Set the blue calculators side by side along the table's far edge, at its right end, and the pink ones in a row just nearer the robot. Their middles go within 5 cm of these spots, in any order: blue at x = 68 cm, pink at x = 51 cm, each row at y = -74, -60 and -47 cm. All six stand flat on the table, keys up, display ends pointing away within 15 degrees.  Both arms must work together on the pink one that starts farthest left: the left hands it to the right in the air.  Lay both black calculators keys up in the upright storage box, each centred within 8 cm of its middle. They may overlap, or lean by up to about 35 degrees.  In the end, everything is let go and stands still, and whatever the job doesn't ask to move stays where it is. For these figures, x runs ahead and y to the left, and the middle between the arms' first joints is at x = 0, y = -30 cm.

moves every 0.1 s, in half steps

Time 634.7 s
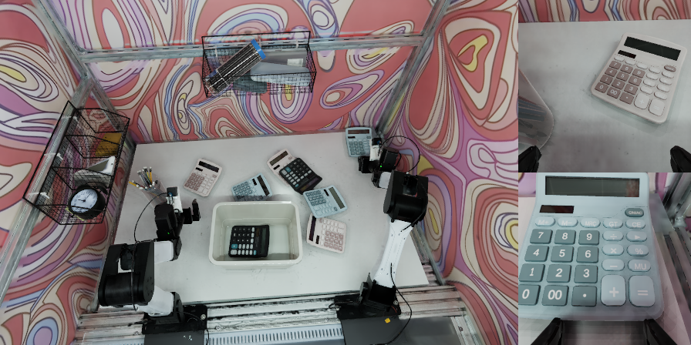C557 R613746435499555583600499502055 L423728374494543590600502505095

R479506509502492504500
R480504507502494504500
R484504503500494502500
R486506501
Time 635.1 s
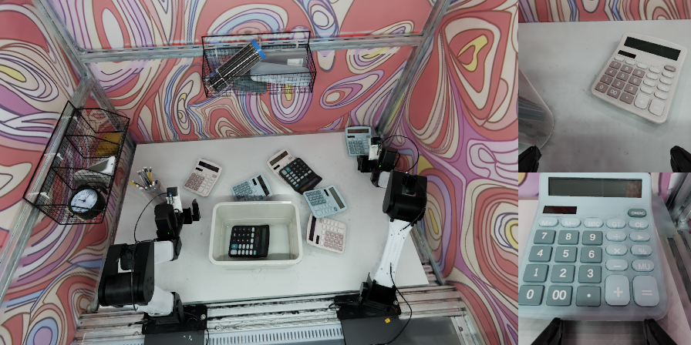C557 R612746436498555584600499503055 L423728374494543590600502505095

R488504499
R490504499
R490504497
R492504498
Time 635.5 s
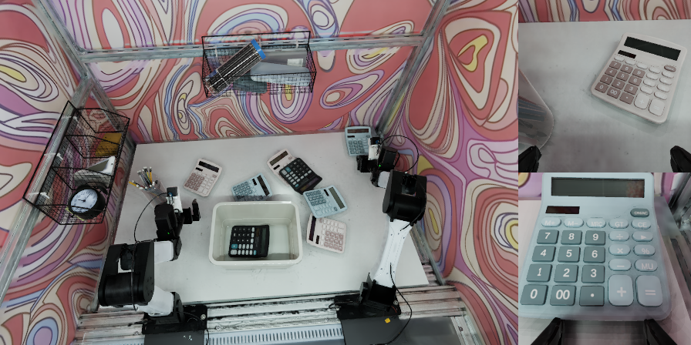C557 R611746437497555584600499504055 L423728374494543590600502505095

R494504498
R496504498
R498504498
R500504498
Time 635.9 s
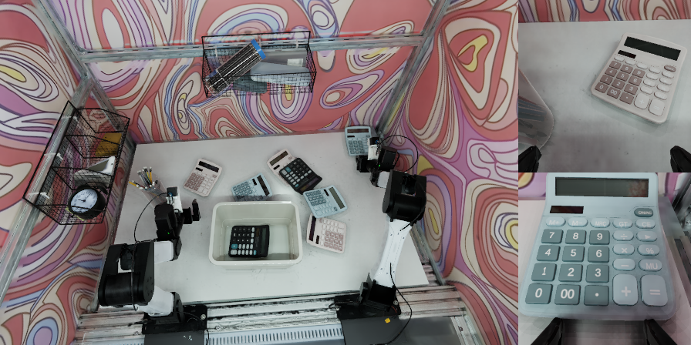C557 R610746437496555584600500504055 L423728374494543590600502505095

R500504498
R501488476
R501474456
R490462437484496507489
R484446431469494512489
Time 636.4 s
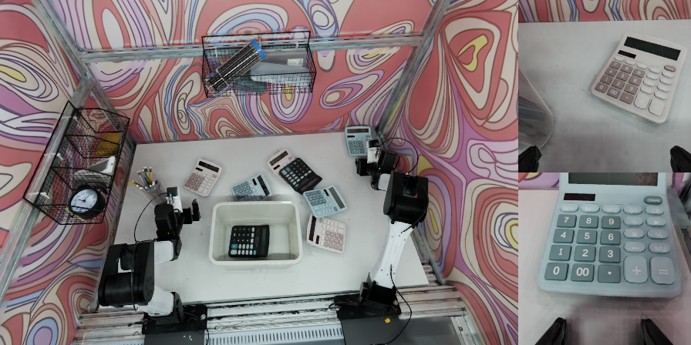C557 R608746431493559581600502507047 L423728374494543590600502505095

R476442432459492518493
R472438432457488517500
R468436434459486518500
R464432434463482518500
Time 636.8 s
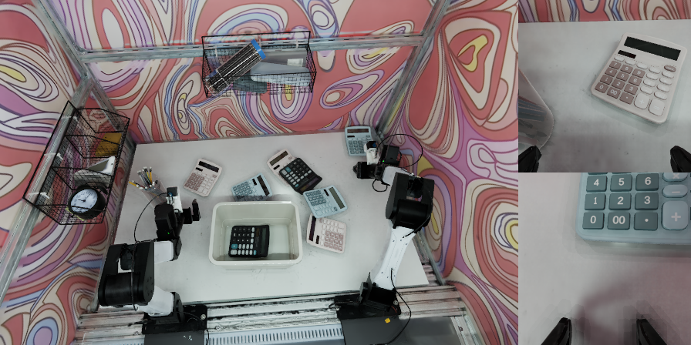C557 R602746420481577561598515511044 L423728374494543590600502505095

R462430430465480520500
R460426427467480520500
R463426424471478522500
R465424422473478522500
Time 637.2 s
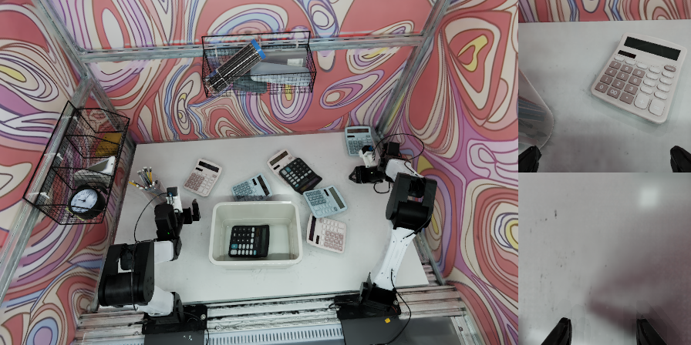C557 R594745407465586537594531516044 L423728374494543590600502505095

R469424422474478524500
R475424424476480527500
R479428425478482531500
R485436425478484531500
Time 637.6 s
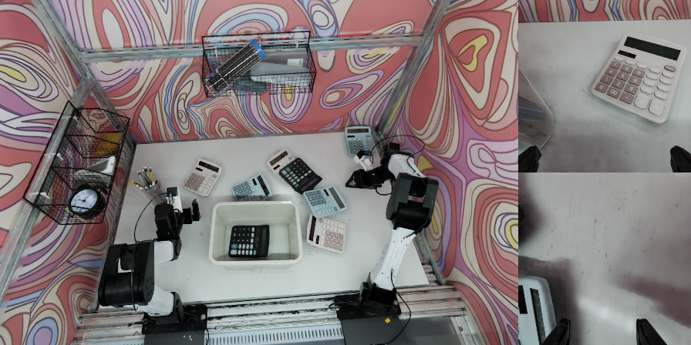C557 R587740394450585516586547520044 L423728374494543590600502505095

R495448446485490523500
R499458452487492523500
R501464458488494525500
R502466460488496525500
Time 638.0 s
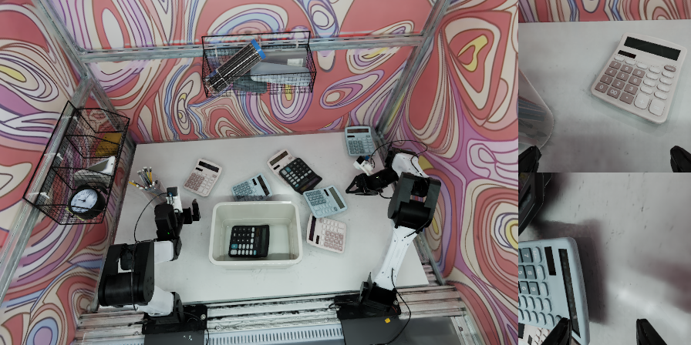C557 R585737385439579503578560517044 L423728374494543590600502505095

R508466472495498520500
R507464478499500516500
R507464484501500514500
R509468487501502514500
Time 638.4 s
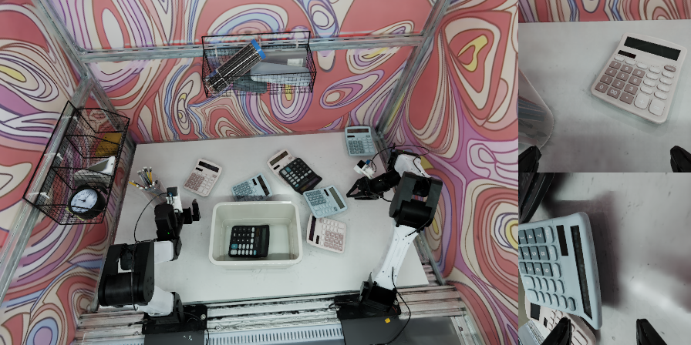C557 R584736380432574497573567515044 L423728374494543590600502505095

R511472489499502514500
R511474489501502514500
R511472491501502514500
R511470491501504512500
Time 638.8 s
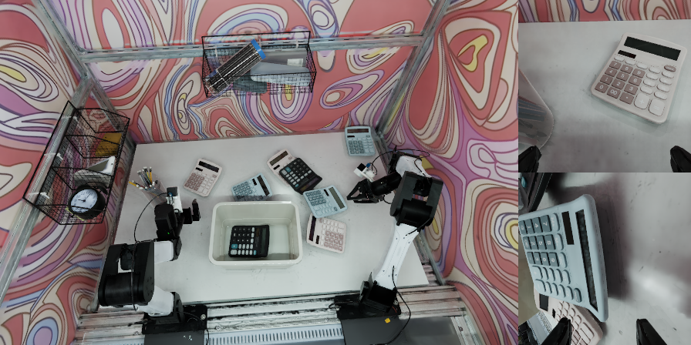C557 R583737377428569493568573512044 L423728374494543590600502505095

R512472497504504508500
R514472503506504504500
R516474507508504502500
R516474507508506500500
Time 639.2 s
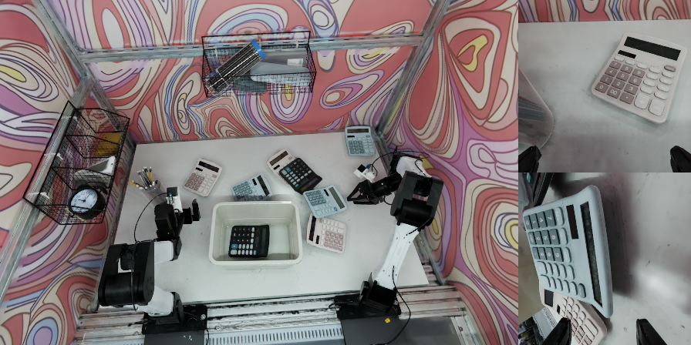C557 R583736376426567491566575512044 L423728374494543590600502505095

R515476509508506500500
R515476509508506500500
R513476509508504498500
R510478507506502498500
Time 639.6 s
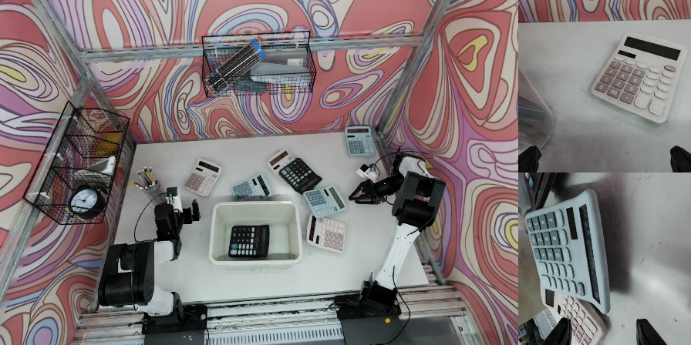C557 R584735377425566494565575511044 L423728374494543590600502505095

R504482504506500498500
R502484502
R502486502
R500490502
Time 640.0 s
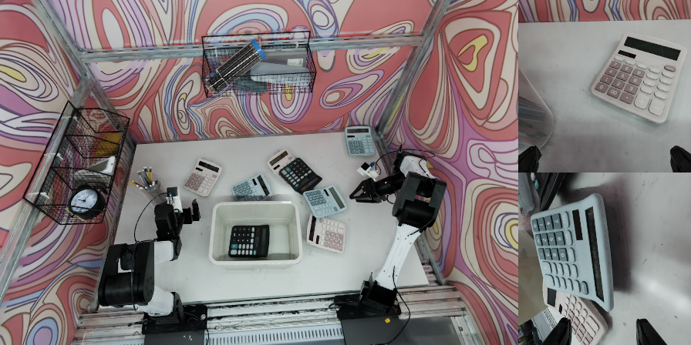C557 R585733377426567495566574512044 L423728374494543590600502505095

R500496500
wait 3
R485510517502502500500
R470518534504502498500
R458530539504504498500
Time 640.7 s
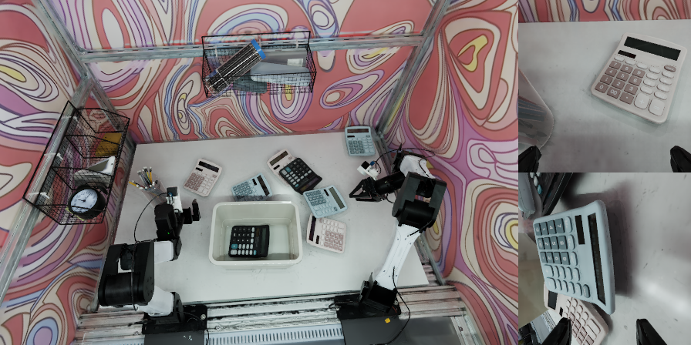C557 R584733378426567497566574513044 L423728374494543590600502505095

R446542537504504498500
R448548527
R457550513
R465544512
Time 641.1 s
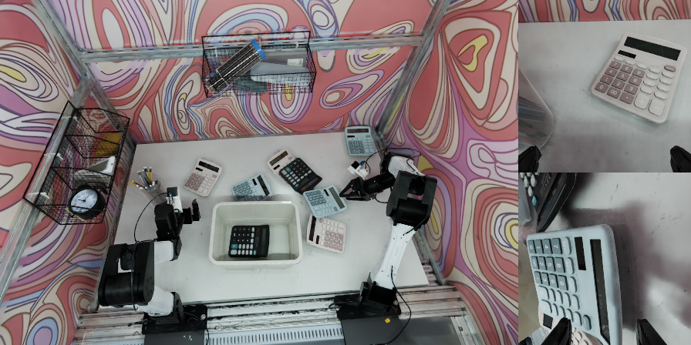C557 R576738382426567498566574514044 L423728374494543590600502505095

R469540510
R471534510
R471532508
R480524507
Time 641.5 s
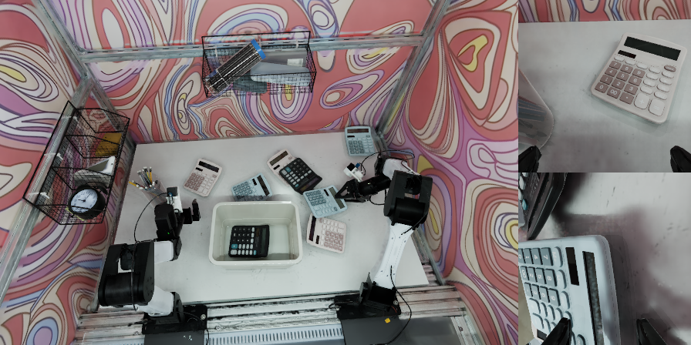C557 R573742382426567498567573514044 L423728374494543590600502505095

R484520505
R490514505
R490514503
R490512501
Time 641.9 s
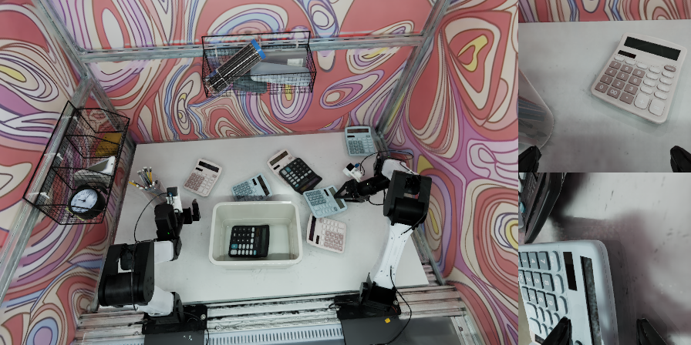C557 R573742383426568499567573514044 L423728374494543590600502505095

R490512501
R490512499498500500460
R494510500498500500460
R498508498498500500477
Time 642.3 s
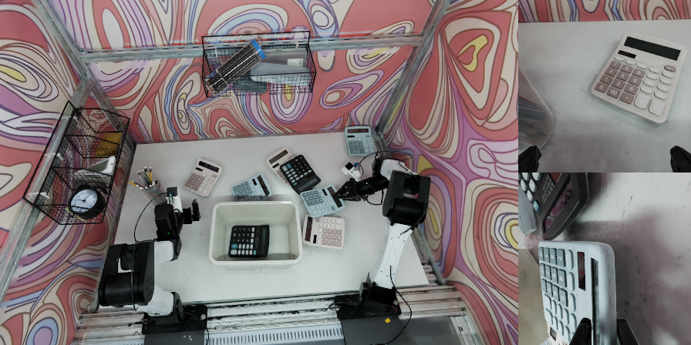C557 R570740383423564500563577512014 L423728374494543590600502505095

R508524498499498490486
R512526499499496488486
R510526499501496488486
R510504499501496488490
R510482497499496488490
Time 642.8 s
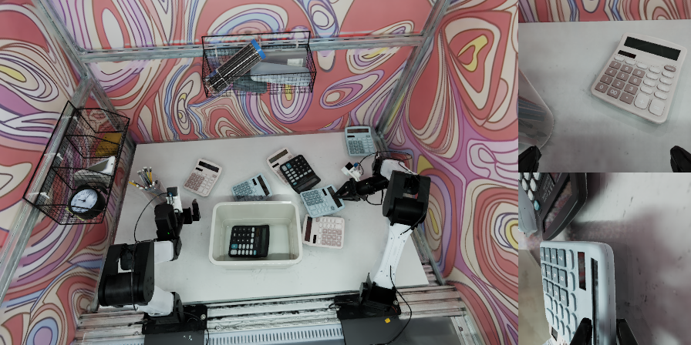C557 R570740383423563501563577512014 L423728374494543590600502505095

R510446497499496490490
R510412499501496490490
R516378495507492486490
R519358487513486483488
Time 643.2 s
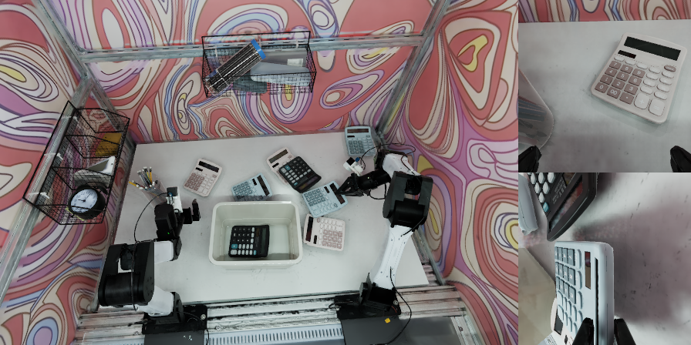C557 R572732384428570500569571514012 L423728374494543590600502505095

R509382483509490491489
R499416478502492500489
R493452476496496506490
R491466479496498508490
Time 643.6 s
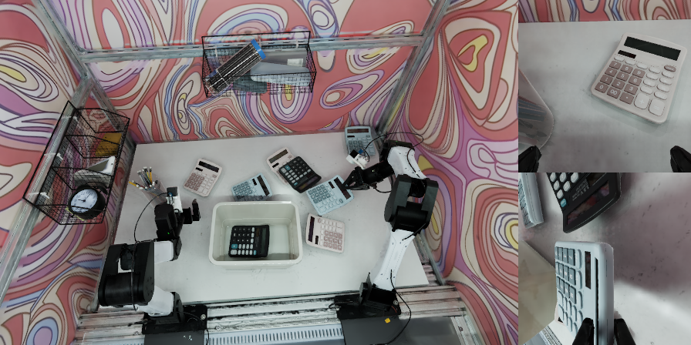C557 R574724383433574499573566519012 L423728374494543590600502505095

R491466487497500510490
R491466489497500510490
R491466491499500510490
R490470495502500508490
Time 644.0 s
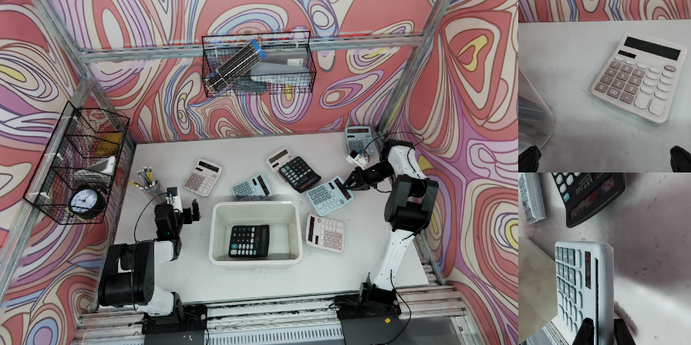C557 R574723382432573497572567519012 L423728374494543590600502505095

R492476498502502508490
R494482502502502506490
R498488504
R500494504
